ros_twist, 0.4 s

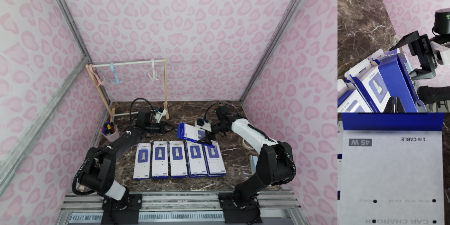R 307 -116 162, 6 75 -66, 100 -9 -1, 89. L 321 38 211, 17 -94 -31, -40 -35 85, 0. Camera -119 65 876, 64 -1 -77, -1 -100 0

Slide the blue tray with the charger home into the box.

right_twist: {linear: {x: -0.019, y: 0.029, z: 0.001}, angular: {x: 0.00, y: 0.00, z: 0.10}}
right_gripper: {position: 0.087}
left_twist: {linear: {x: -0.033, y: -0.015, z: -0.024}, angular: {x: 0.01, y: 0.57, z: 0.08}}
left_gripper: {position: 0.000}
